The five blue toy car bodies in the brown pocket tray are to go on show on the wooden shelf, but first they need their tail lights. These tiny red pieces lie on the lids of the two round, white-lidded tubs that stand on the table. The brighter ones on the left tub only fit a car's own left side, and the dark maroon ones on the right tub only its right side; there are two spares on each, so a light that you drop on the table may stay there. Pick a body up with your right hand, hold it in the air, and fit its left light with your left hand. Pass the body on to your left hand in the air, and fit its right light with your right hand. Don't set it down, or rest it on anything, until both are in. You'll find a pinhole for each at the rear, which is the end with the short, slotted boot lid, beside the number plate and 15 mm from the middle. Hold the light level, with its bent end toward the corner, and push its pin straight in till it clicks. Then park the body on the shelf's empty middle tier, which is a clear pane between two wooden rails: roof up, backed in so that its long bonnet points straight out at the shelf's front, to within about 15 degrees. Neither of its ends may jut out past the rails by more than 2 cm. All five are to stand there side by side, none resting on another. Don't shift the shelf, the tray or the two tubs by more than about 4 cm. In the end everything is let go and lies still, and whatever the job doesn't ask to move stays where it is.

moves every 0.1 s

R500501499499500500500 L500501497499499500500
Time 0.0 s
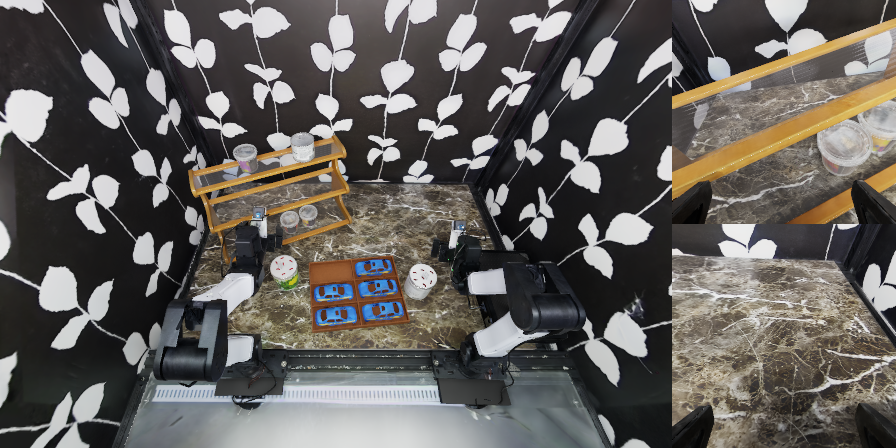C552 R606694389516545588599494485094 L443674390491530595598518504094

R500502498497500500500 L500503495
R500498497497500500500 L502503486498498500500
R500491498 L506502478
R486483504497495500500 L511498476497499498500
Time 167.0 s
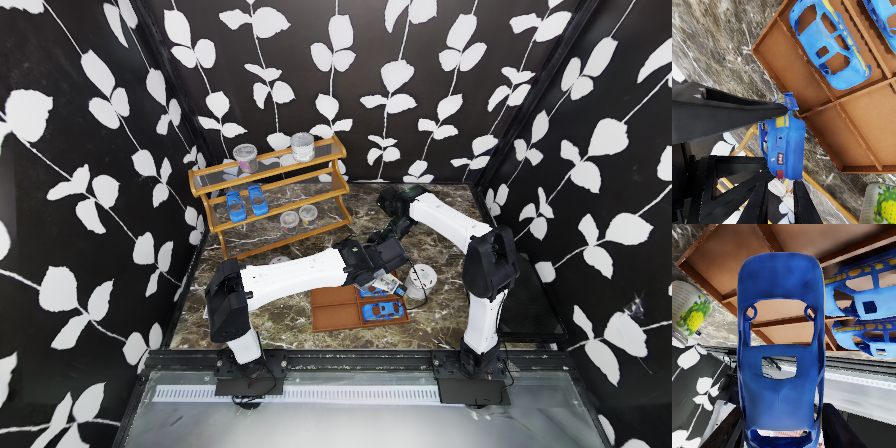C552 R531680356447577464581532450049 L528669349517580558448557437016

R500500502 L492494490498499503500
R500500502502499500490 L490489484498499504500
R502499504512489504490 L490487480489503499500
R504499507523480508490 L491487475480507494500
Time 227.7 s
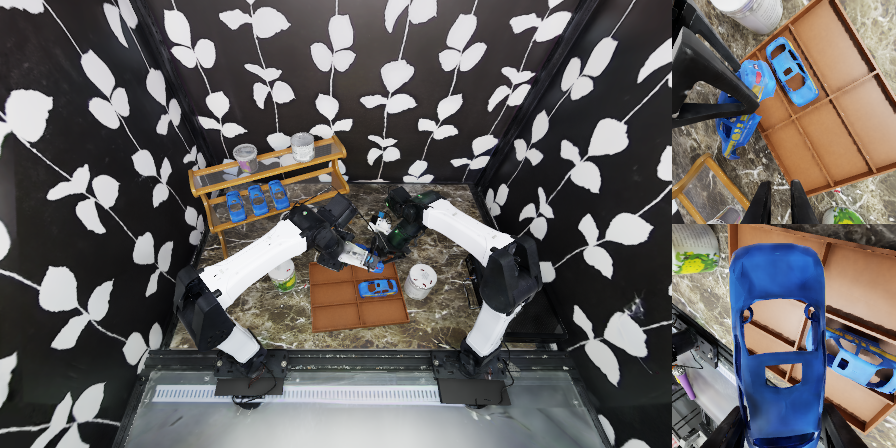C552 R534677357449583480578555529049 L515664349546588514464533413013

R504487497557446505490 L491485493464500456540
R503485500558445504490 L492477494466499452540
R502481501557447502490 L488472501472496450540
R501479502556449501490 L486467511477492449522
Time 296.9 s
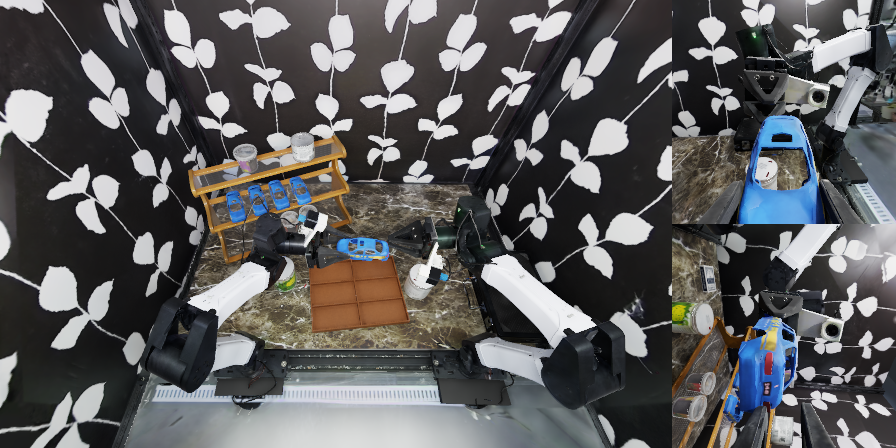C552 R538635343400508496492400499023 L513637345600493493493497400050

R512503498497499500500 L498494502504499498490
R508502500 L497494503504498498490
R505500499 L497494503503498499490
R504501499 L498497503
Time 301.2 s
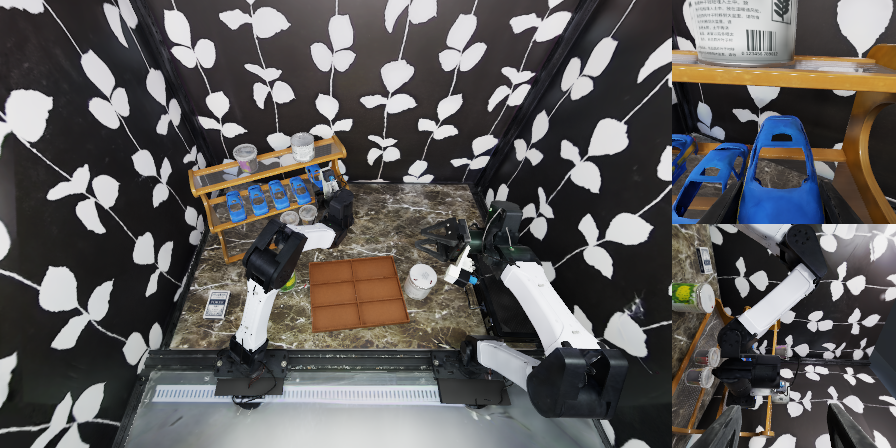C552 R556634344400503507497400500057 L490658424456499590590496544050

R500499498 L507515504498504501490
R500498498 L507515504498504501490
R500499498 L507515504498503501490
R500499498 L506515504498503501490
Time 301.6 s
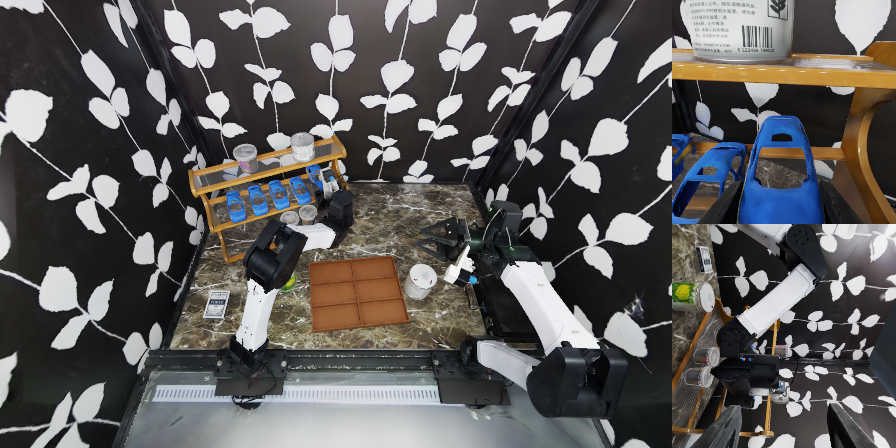C552 R556634344400503507497400500057 L490659424457500590590496543050

R500499498 L506513503499503501490
R500499498 L504507502
R500499498 L502501501
R500499497
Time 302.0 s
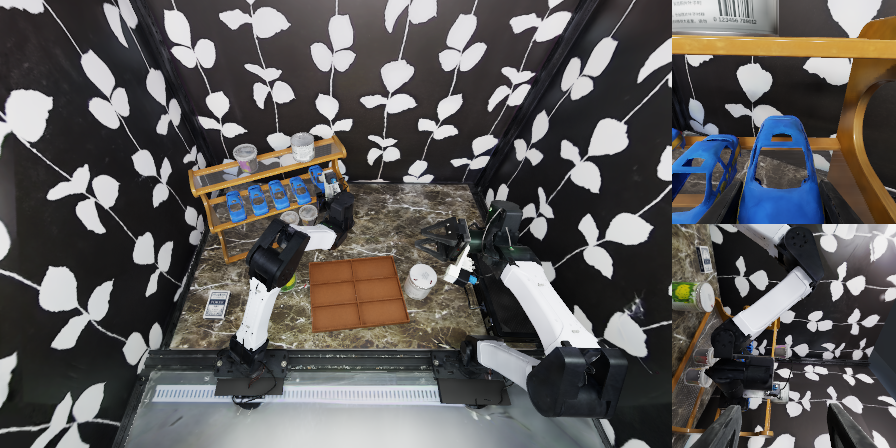C552 R556634344400503507497400500057 L491662425459500591591498541050

R500499497
R500499497
R500498497
R500498497 L499502499
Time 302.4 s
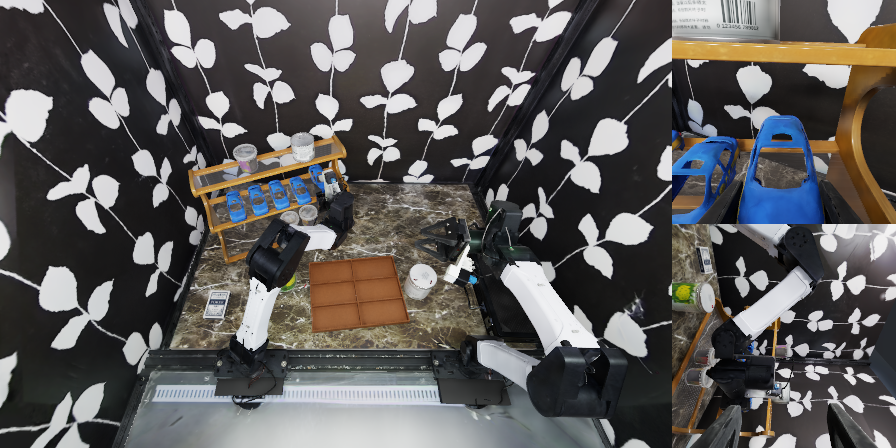C552 R556635344400503507497400501057 L491661425459499591591496541050

R500498497 L499502499
R500498497 L499502499
R500498497 L499502499
R500498497 L499502499
R500498497 L500506500
R500498497 L501510501
R500498497 L501516501
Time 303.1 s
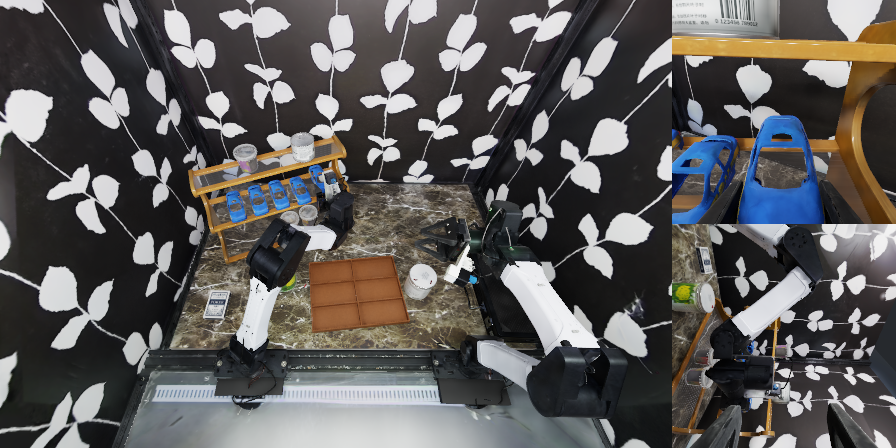C552 R556635344400503507497400501057 L492663425459499591591497541050

R500498497 L501520501
R500498497 L501518500500499501490
R500499497 L500513500
R500499498 L500506499
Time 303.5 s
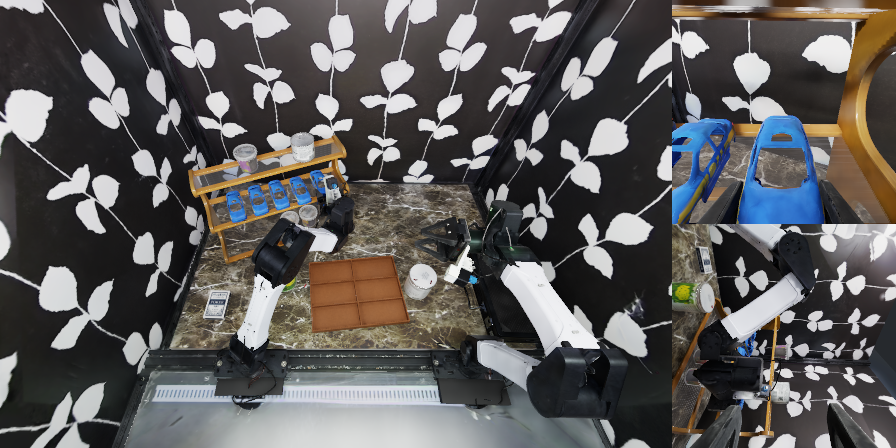C552 R556634344400503507497400500057 L492669426459500591591498541050

R500499498
R500499498
R500499498
R500499498
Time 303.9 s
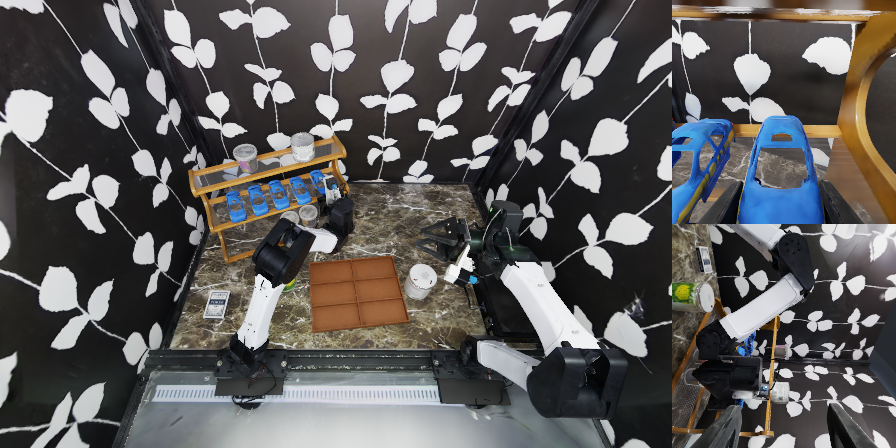C552 R556634344400503507497400500057 L492668426459499591591497541050

R500499498
R500499498
R500499498
R500499498
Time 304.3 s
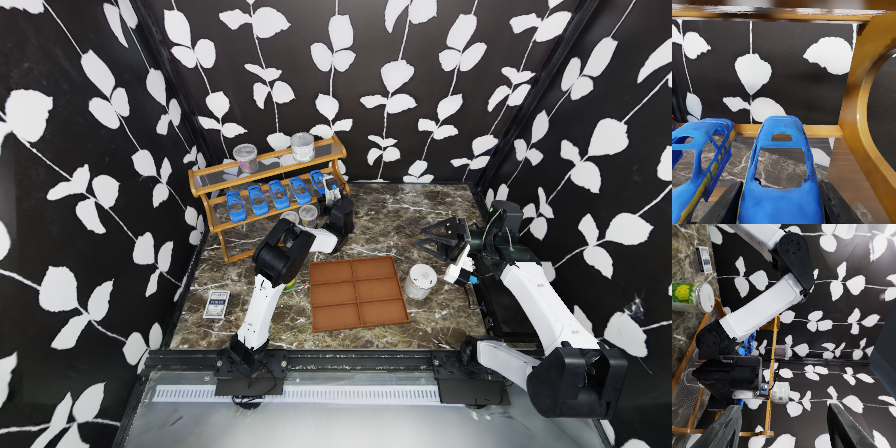C552 R556634344400503507497400500057 L492668425459499591591497541050

R500499498
R500499498
R500499498
R500500498
R500500498 L500501500499500501515
R500499498 L500501500499500501515
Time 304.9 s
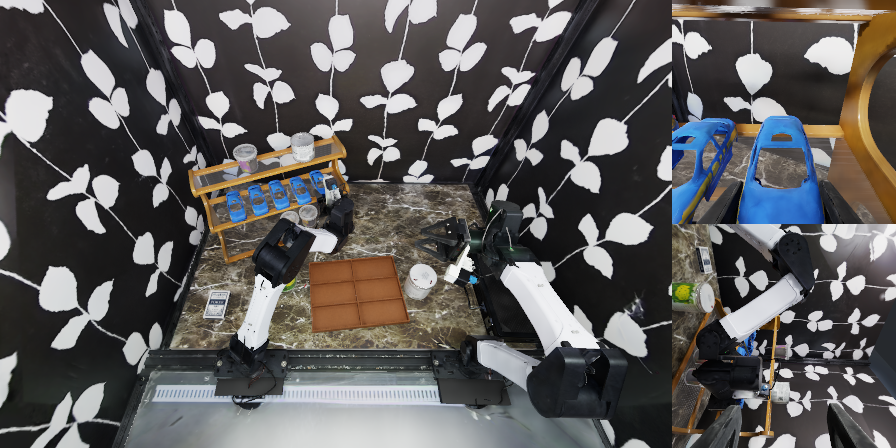C552 R556634344400503507497400500057 L492668425458499591591498542056

R500499498 L500501500499500500514
R500499498
R500499498
R500499497
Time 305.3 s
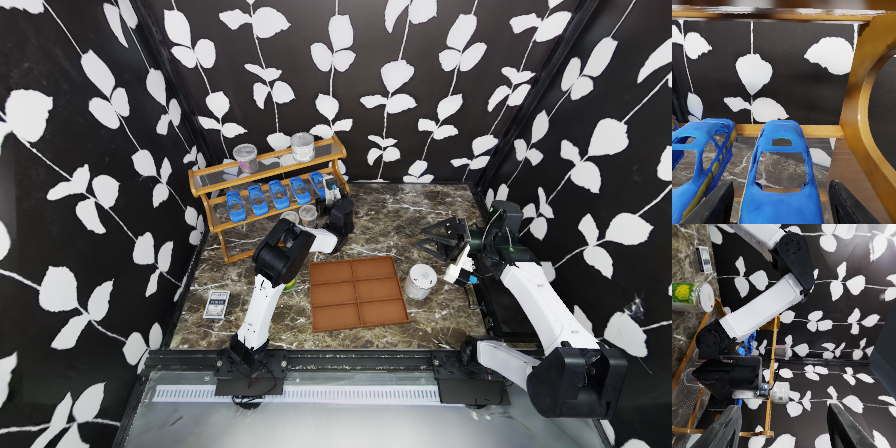C552 R556634344400503507497400500057 L492668425458499591591498542063

R500499497 L500500498
R500499497 L500499496
R500498497 L503497490500499500500
R500498498 L505494484
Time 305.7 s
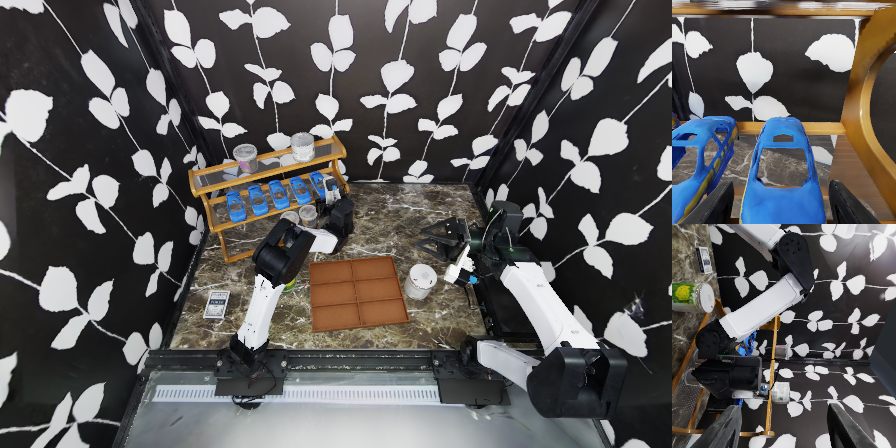C552 R556634344400503507497400500057 L492669424458500591591499542063

R500499498 L508490476
R500499498 L510486470500499499500
R500499498 L510479464502497498500
R500499498 L510472459503496497500
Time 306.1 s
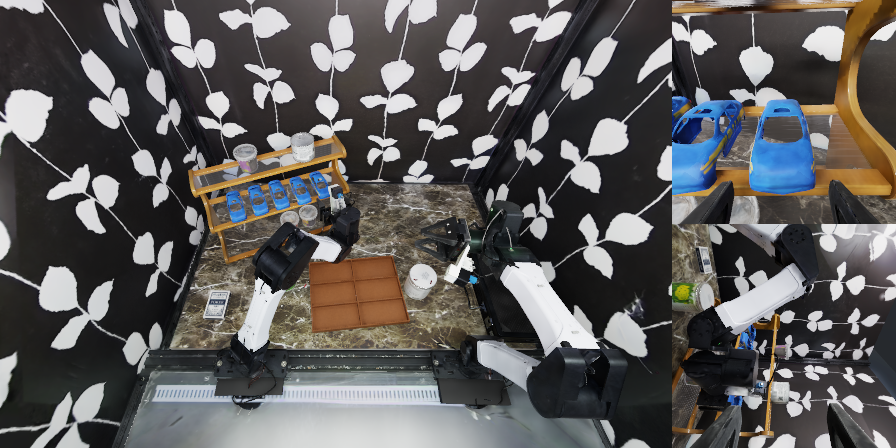C552 R556634344400503507497400500057 L496670415457501591591502542063

R500499498 L496469452503498497500
R500499498 L482468448502501498500
R500499498 L464468450503501497500
R500499498 L458468456505501495500
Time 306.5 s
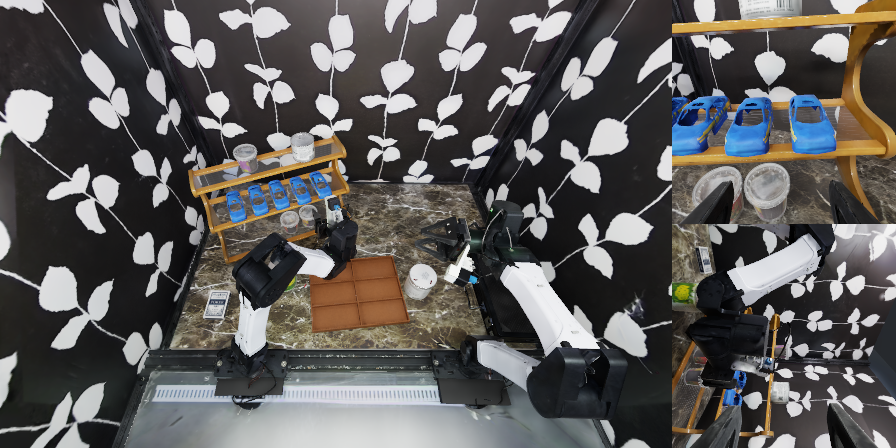C552 R556634344400503507497400500057 L491665399459502591591505541063

R500499498 L466474469505500495500
R500499498 L475481480504500495500
R500500498 L486486491504500496500
R500500498 L490489495503500497500
